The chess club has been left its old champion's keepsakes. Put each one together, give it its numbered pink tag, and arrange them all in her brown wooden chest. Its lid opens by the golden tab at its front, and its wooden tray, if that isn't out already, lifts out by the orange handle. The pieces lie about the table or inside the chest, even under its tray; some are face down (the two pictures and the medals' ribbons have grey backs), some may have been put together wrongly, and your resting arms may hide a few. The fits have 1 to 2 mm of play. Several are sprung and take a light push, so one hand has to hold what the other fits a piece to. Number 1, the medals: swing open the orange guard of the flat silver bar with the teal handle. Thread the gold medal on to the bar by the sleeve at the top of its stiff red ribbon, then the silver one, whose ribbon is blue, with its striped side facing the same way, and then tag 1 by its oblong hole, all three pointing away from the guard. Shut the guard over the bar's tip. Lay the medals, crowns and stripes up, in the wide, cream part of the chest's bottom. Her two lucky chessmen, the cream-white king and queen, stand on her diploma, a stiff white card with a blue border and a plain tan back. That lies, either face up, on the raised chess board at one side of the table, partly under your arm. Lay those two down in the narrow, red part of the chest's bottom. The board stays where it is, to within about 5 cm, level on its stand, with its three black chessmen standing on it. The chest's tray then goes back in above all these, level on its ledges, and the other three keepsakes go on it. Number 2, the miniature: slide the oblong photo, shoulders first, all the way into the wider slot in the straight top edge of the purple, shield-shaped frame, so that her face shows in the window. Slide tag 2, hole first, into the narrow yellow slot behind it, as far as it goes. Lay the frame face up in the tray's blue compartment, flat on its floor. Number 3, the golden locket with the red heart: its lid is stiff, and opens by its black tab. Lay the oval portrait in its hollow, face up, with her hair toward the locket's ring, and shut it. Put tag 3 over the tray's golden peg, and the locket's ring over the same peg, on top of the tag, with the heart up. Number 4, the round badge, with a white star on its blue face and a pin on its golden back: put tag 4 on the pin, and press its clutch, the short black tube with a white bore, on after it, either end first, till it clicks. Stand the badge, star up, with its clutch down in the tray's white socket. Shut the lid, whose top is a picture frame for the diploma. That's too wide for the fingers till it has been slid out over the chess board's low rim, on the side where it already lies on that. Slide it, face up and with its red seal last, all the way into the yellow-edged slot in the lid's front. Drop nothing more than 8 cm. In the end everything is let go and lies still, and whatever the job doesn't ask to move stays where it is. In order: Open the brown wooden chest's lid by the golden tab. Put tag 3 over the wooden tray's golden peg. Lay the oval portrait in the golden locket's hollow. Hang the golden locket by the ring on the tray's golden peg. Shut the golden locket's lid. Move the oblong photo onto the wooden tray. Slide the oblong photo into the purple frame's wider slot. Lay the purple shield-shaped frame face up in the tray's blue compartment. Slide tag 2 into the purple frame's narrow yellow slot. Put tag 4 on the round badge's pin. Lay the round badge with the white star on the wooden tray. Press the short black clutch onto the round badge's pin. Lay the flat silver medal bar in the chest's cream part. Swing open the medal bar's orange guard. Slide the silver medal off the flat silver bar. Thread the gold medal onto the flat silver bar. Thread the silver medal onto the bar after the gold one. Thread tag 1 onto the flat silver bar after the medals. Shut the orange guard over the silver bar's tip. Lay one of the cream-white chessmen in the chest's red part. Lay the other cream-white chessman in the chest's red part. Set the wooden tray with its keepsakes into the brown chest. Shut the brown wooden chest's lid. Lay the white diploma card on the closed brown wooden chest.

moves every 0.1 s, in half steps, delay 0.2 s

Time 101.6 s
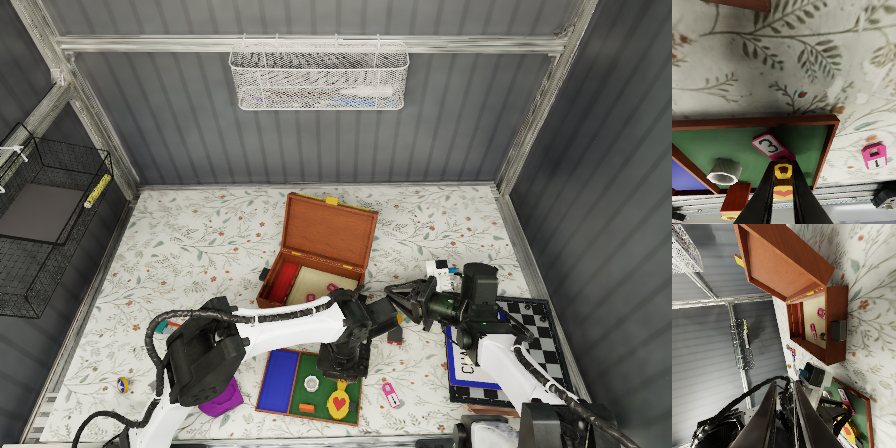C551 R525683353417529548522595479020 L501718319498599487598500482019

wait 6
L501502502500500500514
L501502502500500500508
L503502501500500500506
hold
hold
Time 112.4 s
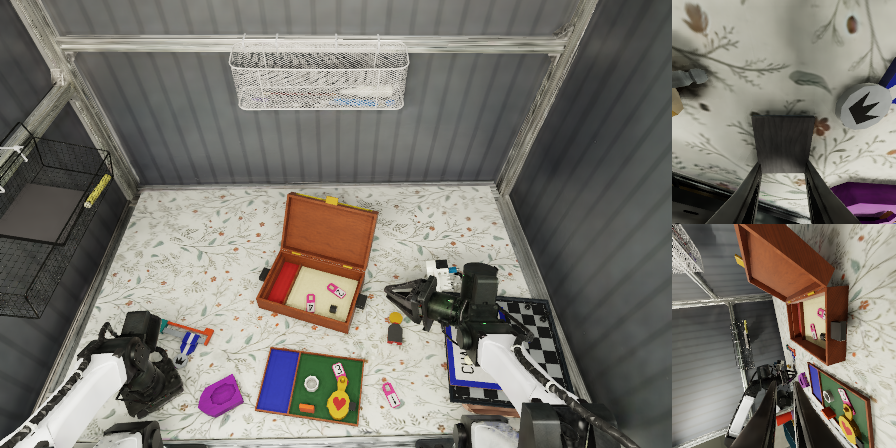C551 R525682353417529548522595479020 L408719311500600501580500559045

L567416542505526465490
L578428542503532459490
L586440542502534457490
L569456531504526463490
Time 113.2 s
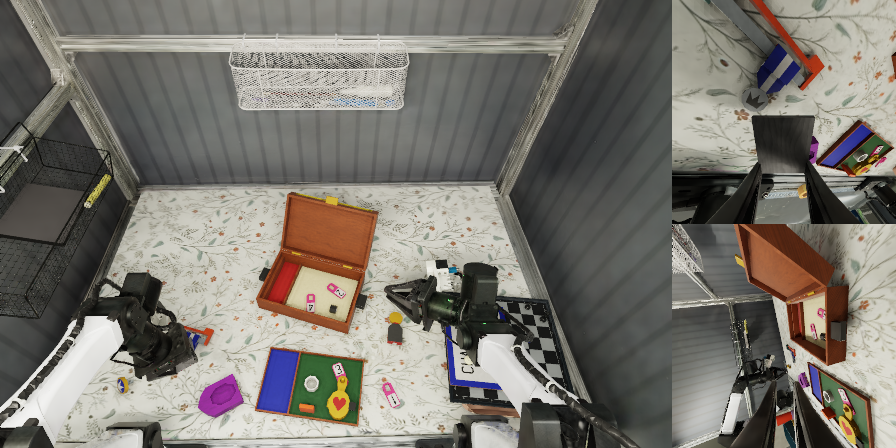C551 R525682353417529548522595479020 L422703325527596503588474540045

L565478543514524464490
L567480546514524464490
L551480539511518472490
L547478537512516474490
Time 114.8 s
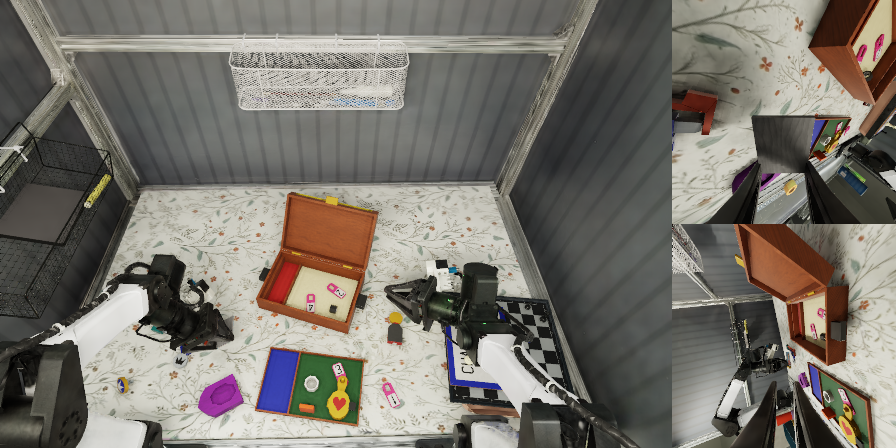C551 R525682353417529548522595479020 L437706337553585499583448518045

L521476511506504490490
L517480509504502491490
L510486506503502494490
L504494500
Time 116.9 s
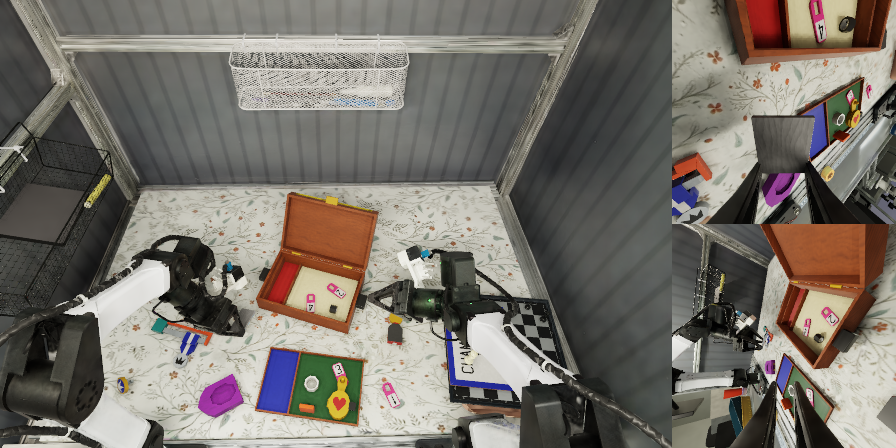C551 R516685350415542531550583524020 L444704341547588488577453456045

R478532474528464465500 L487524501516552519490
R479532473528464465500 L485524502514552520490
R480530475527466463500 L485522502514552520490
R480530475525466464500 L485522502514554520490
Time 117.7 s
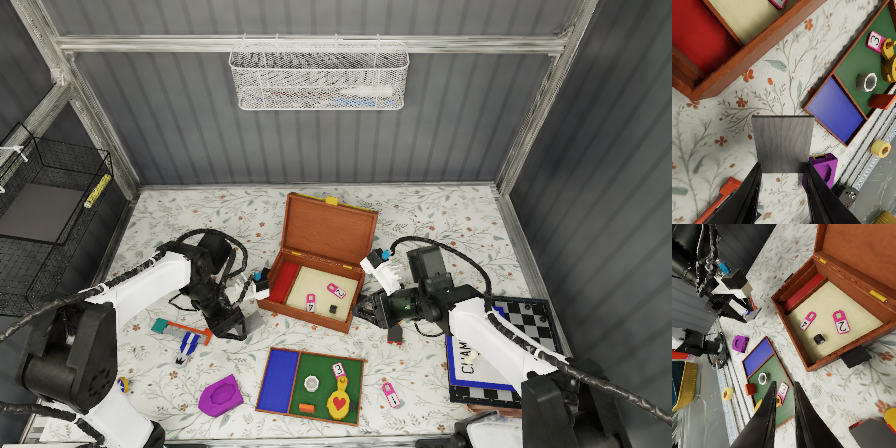C551 R507690345422560519556552564020 L445707342530594485546472415044

R484530477527466463500 L486522508516552519490
R485530479527466463500 L487522510517552520490
R486530480527466463500 L487522513518552519490
R486530480527468463500 L486522515518552519490
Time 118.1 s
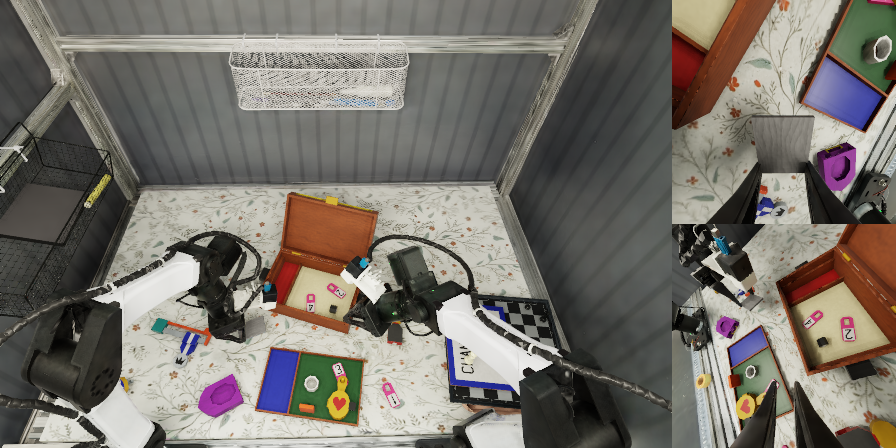C551 R503692343429569517550533580020 L445709342521597486523481405044

R488530479526468461500 L486522515520552518490
R488530479526468461500 L487522517520552518490
R490530483526468461500 L486522515520552518490
R499526487518478471500 L484528512517550518490
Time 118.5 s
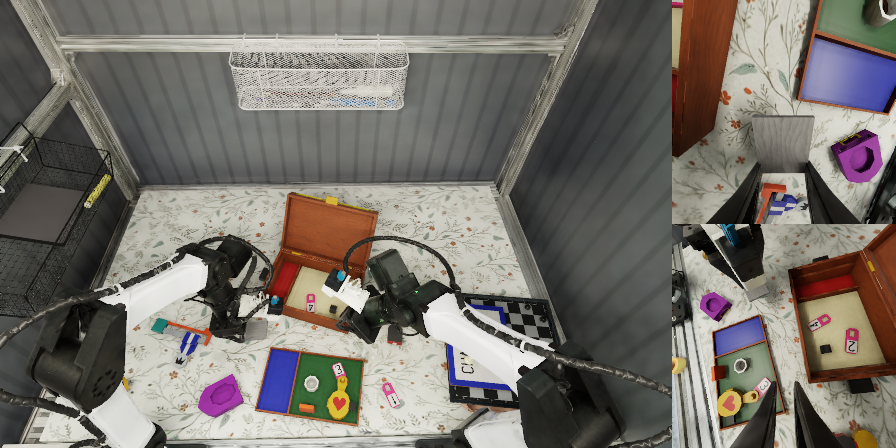C551 R499695341438576517540513591020 L446710343513599491498492400044

R508520490508486479500 L485534509516548519490
R512516493502494487500 L481542504510534517490
R508514490498496489500 L483546503506520515490
R507512489498496492500 L480546502503508512490
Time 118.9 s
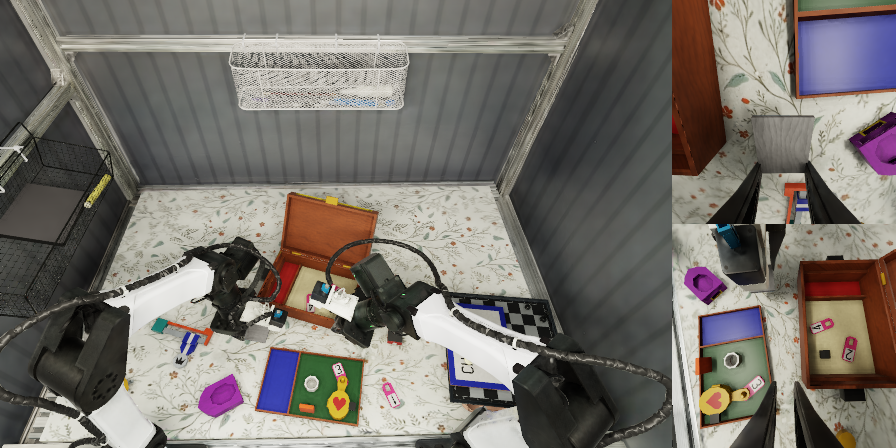C551 R498696340443580519532501595020 L446712345508600498474500403044

R506512490496496493500 L481544500502504511490
R506510490496496493500 L483540499501502509490
R502508492497498495500 L483532499501500509490
R501504495 L484534496501498509490
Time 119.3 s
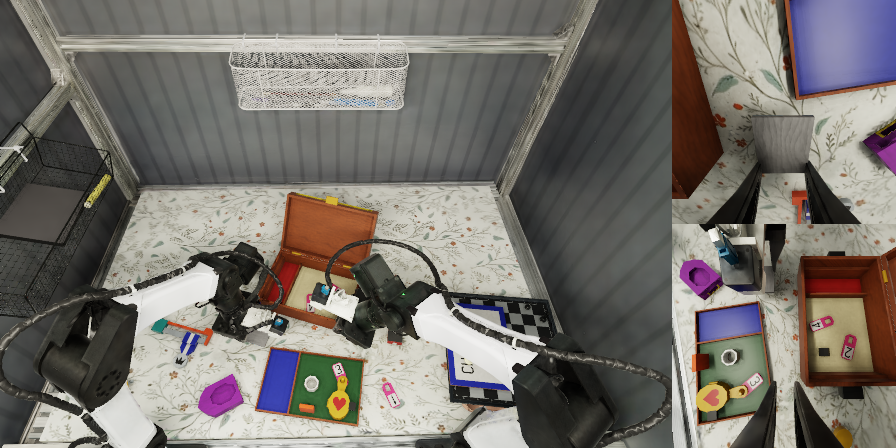C551 R498697340445582517531501595020 L446716346506600499470501405044

L484536496499498510490
L482536492499498510490
L483532494498498508490
L482526492498498508490
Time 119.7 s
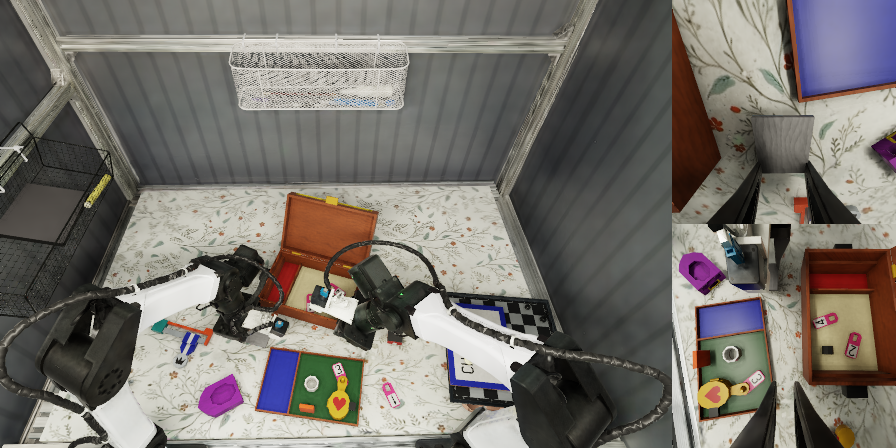C551 R499698339446583517531501595020 L446718346506600500470502405044

L483522494498498508490
L482522492496498509490
L482522492496498509490
L482522492496498509490
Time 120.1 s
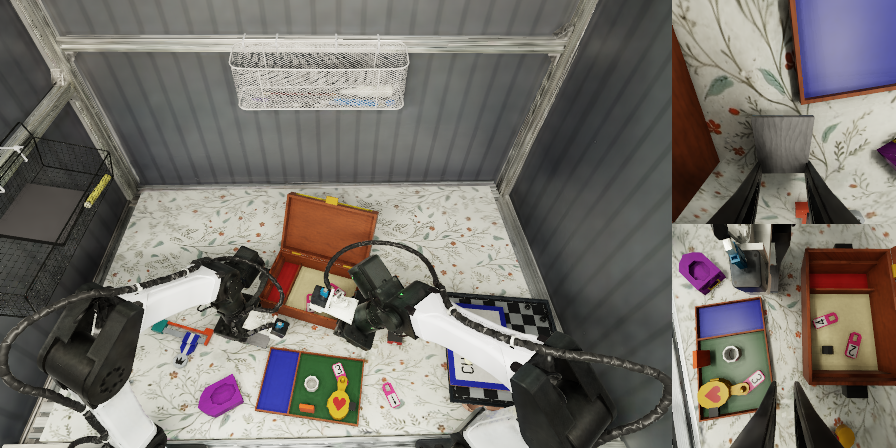C551 R499698339446583517531501595020 L446719346507600500469502405044

L484518493498498508490
L488510495500498507490
L493502500
L494502501
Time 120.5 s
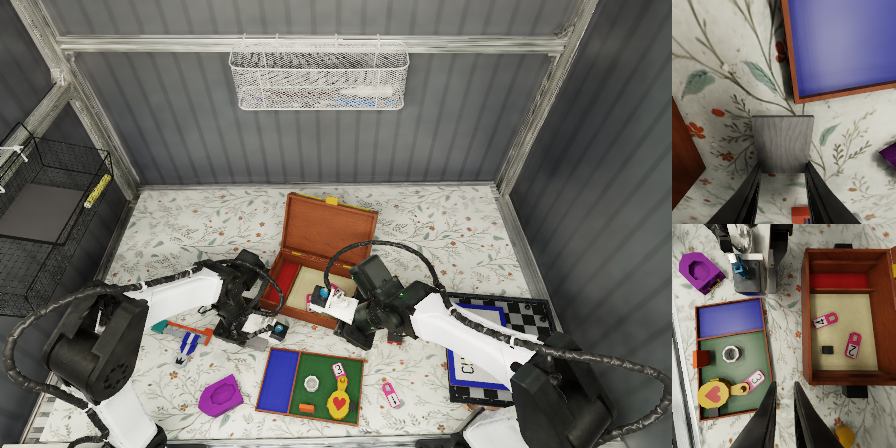C551 R499698339446583517531501595020 L445721345504600498469500405044

L494502501
R500500500500500500540 L496502500501498502514
R500500500500500500540 L496502500501498502512
R500500500500500500525 L496502500501498502511
R500498500500500500506 L498502504
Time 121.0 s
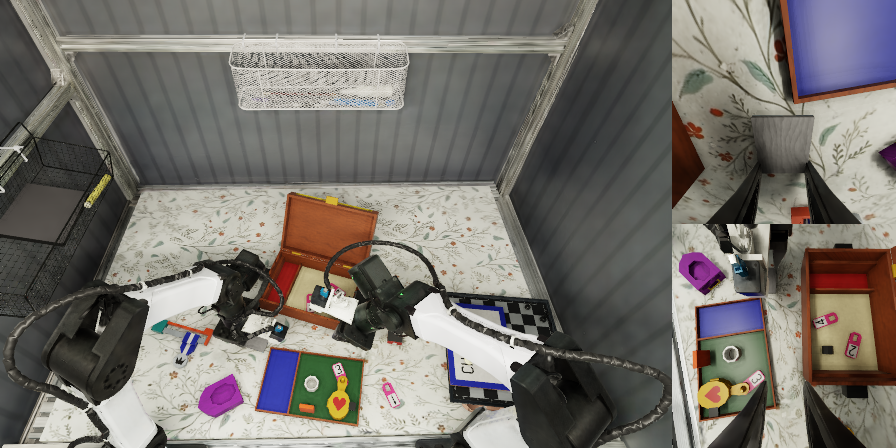C551 R499698339446583517531501595059 L444721345503600498469499405055

L498502504
hold
hold
hold
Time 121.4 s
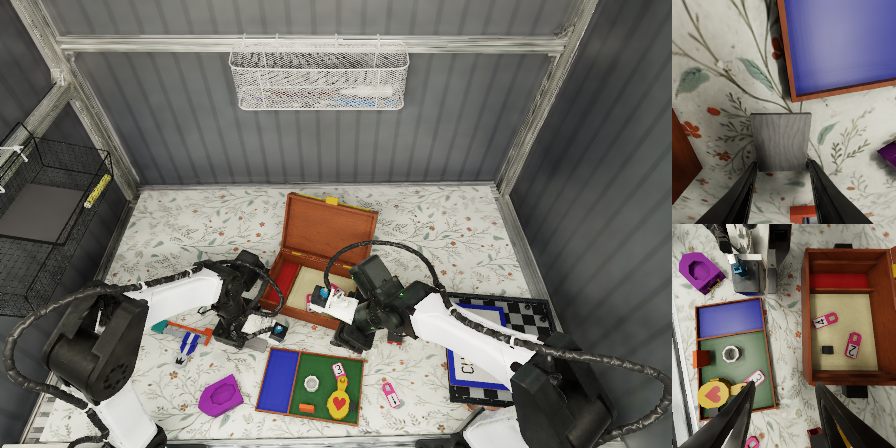C551 R499698339446583517531501595064 L444721345503600498469499405055

L500490500
L500478500
L496460498
L492442495
L480436477501482502500
L468436461501466506500
R475502508 L452446442499454510500
R454506516 L439460425495448512500
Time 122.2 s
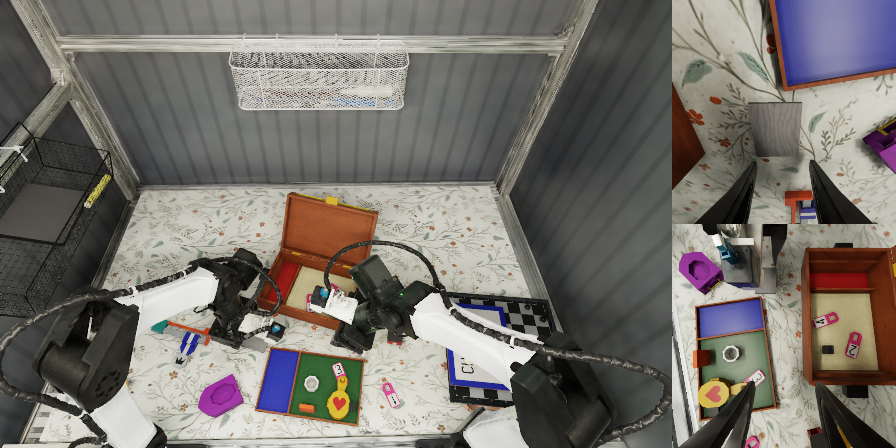C551 R499698339447583516531501595064 L442715343501600500474501403055

R426514521 L438470423493448511500
R415520522 L442472430493448511500
R424516522 L453476444496456509500
R423514523502506503500 L456478445496456509500
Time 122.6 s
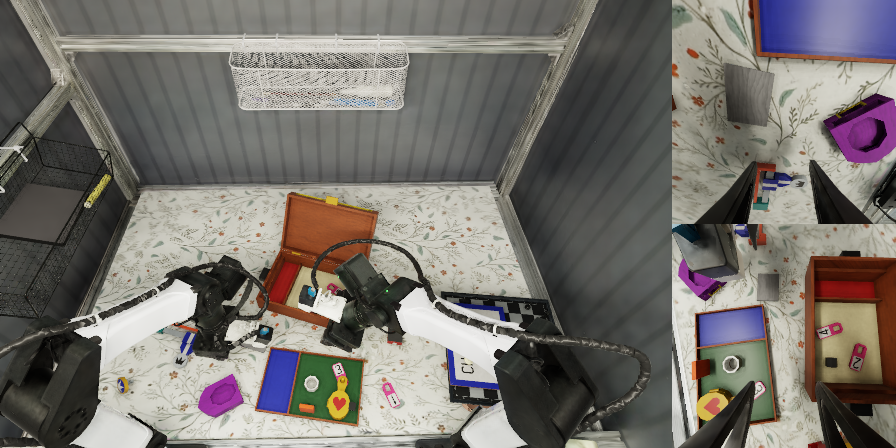C551 R490700340448584514528501596064 L434711333496600499497499400055

R418516523503508505500 L454476441494456510500
R423518520503506505500 L457476447496460509500
R421524512502506503500 L455476443494458510500
R426524509502508503500 L454478441494460510500
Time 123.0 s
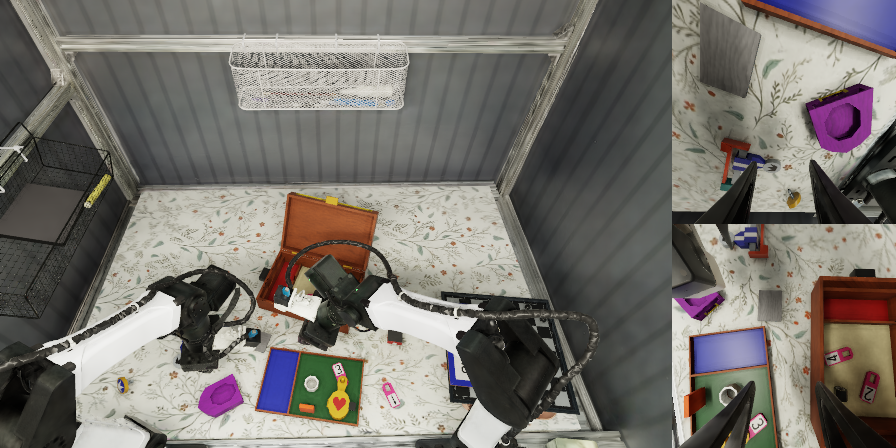C551 R478703342448584514528501596064 L428708326492600498516499401055

R426522509503506505500 L455480443493462509500
R447514508503506505500 L467484457494472506500
R458514508503506505500 L472486461494476506500
R460512507503506505500 L476486463494478506500
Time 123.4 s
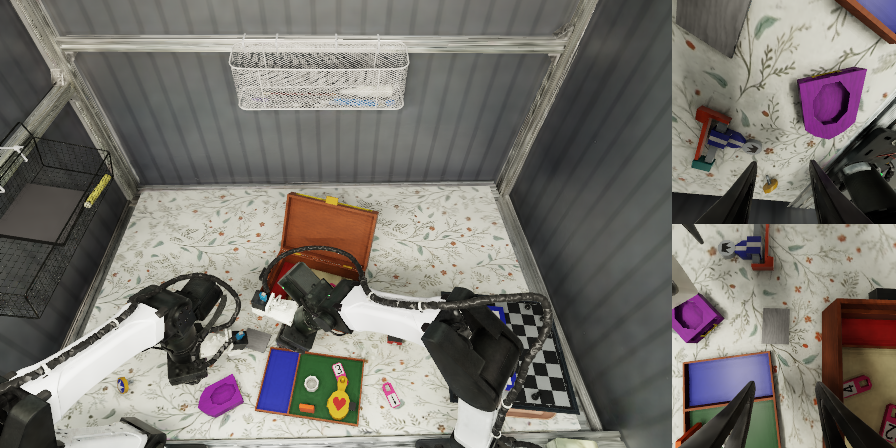C551 R468707342448584514528501596064 L422706320489599496532500405055

R458514504501506506500 L474486464496478505500
R462514502500504504500 L478486467496480505500
R469512502500504504500 L480488470496484505500
R471510506502504503500 L484490472495486503500
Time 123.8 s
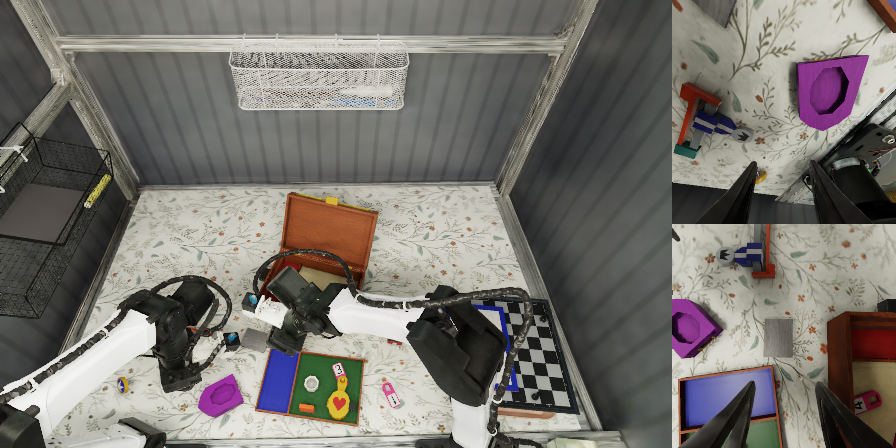C551 R463709341448584515529501596064 L419705317488599495540500408055

R473510505502504503500 L483490475495486503500
R472512503502504503500 L483488475495486503500
R473512502 L485488474495488503500
R479510503 L488490477495490503500
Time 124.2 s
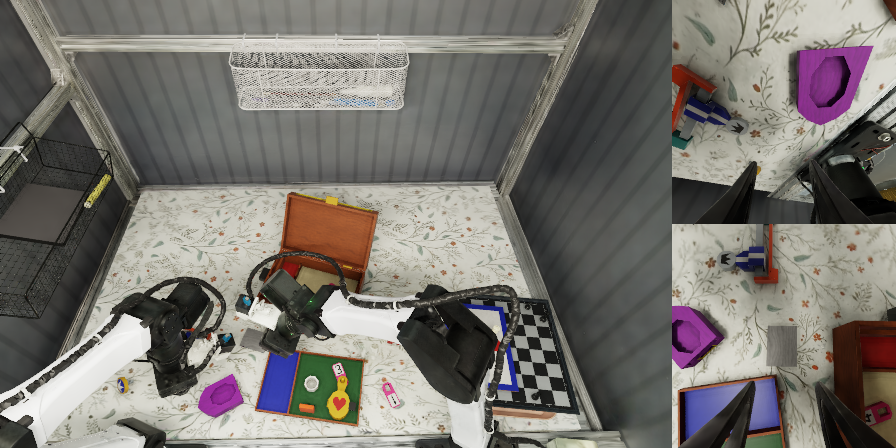C551 R460710341448584515529501596064 L418705315487599494545500411055

R484506505 L491492480495492503500
R487504505 L493492483497494502500
R489504504 L494494485497496502500
R489504504 L494494485
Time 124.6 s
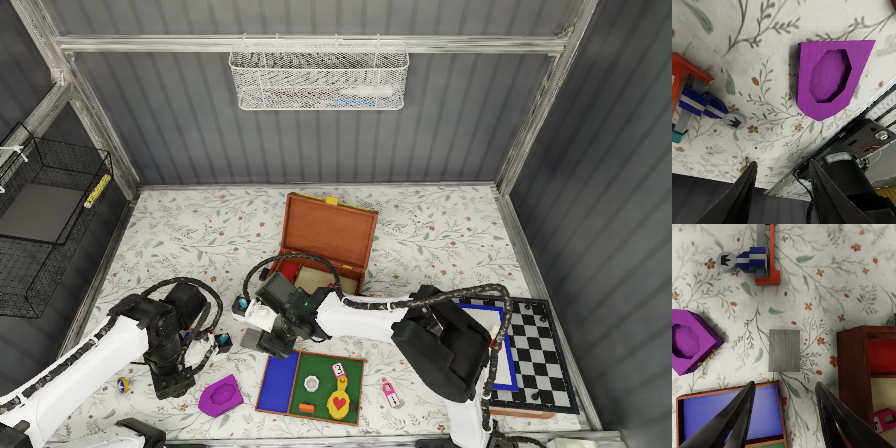C551 R459710341448584515529501596064 L417704314486599493547500412055

R489504504 L494492485
R490504503 L495494487
R495504503 L497496490
R497500502 L498498497
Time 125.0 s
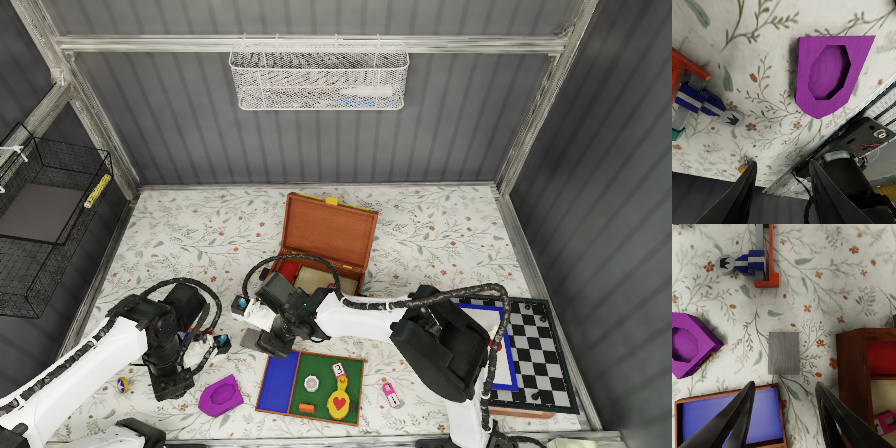C551 R458711341447583516530501595064 L416704313486599492548500412055

hold
hold
hold
hold
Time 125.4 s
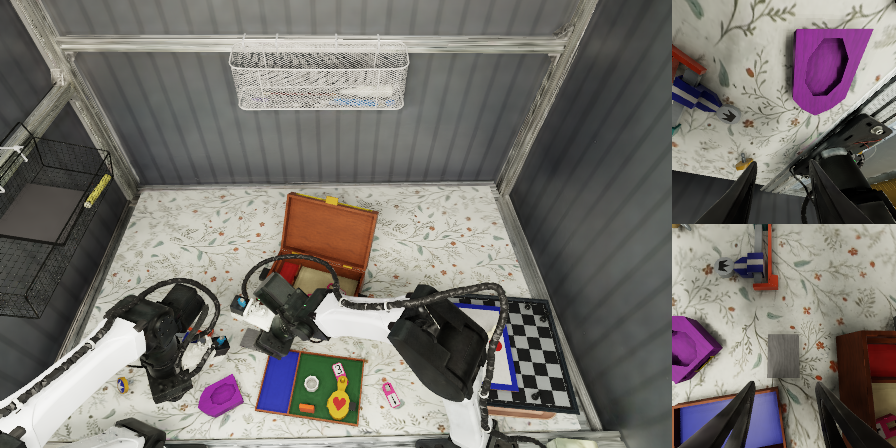C551 R457711342446583517531501595064 L416703312485599491548499413055

R496516500
R491528501
R488536500499500503500
R491528501
R494520501
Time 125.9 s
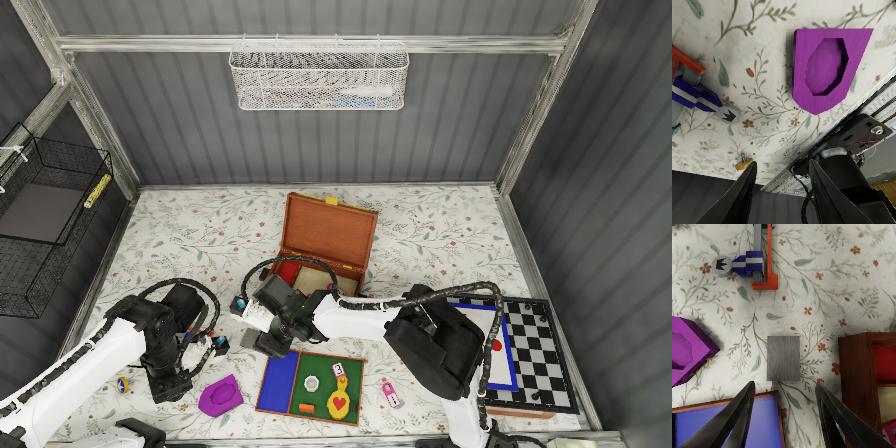C551 R456714342447583516531501595064 L416703312485599491548499413055

R499520498
R502526496
R506530494
R508532493
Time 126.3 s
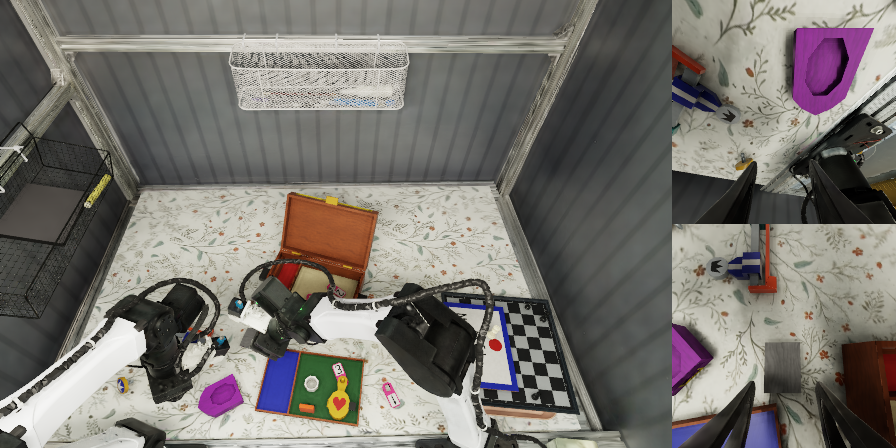C551 R454715343444581518531500595064 L416704312485598491549499413055

R508534490
R510534489
R512530488497498495500
R514526489497500495500
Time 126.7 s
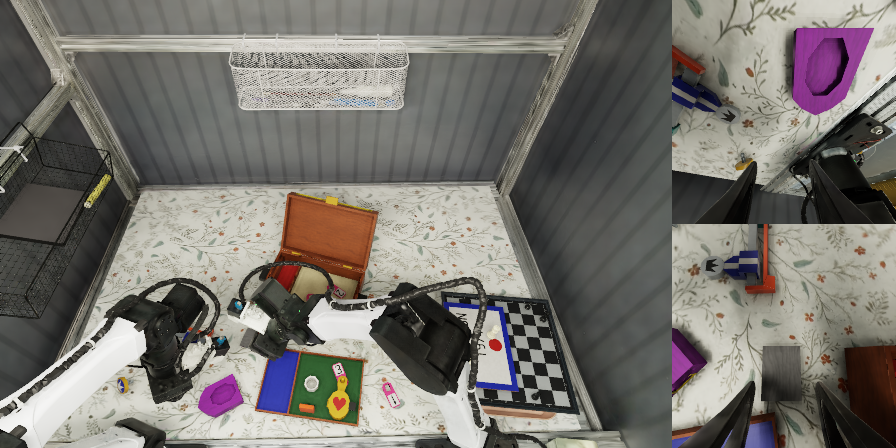C551 R453717343444581518531500595064 L416704312485598491549499413055

R513520490
R513520490
R514520489
R515520491
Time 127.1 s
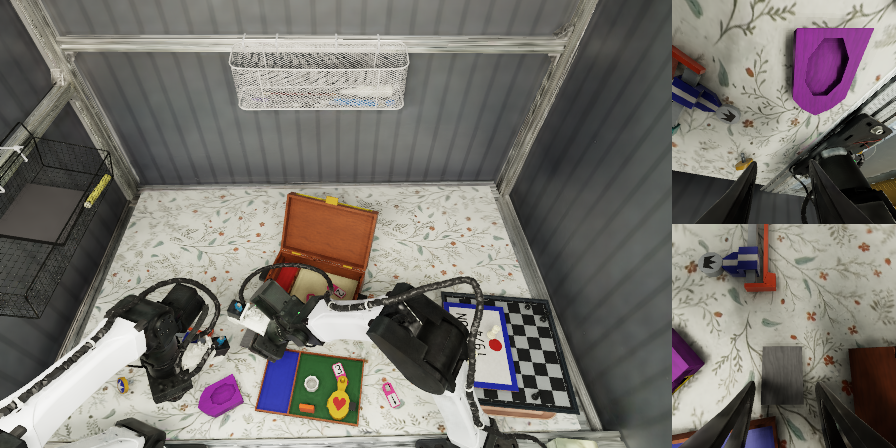C551 R453718343444581518531500595064 L416704312485599491549499413055

R514518492
R509510495
R503504498
hold
